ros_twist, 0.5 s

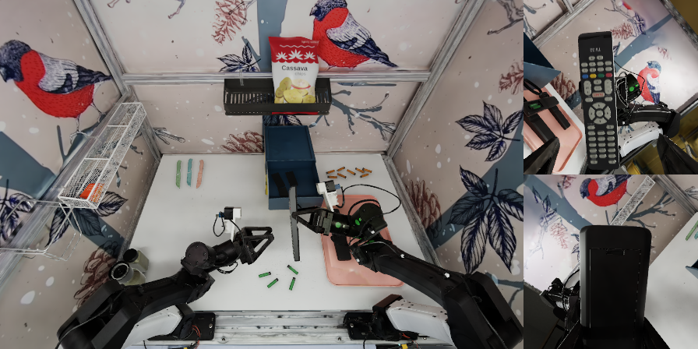R 232 -39 284, 19 98 10, 61 -4 -79, 48. L 182 39 264, 31 -92 25, -64 -1 77, 90. Camera -116 53 880, 64 1 -77, 0 -100 -1

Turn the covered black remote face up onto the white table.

right_twist: {linear: {x: 0.000, y: 0.002, z: -0.001}, angular: {x: 0.00, y: 0.01, z: 0.00}}
right_gripper: {position: 0.030}
left_twist: {linear: {x: 0.000, y: 0.000, z: 0.001}, angular: {x: 0.00, y: 0.00, z: 0.00}}
left_gripper: {position: 0.090}
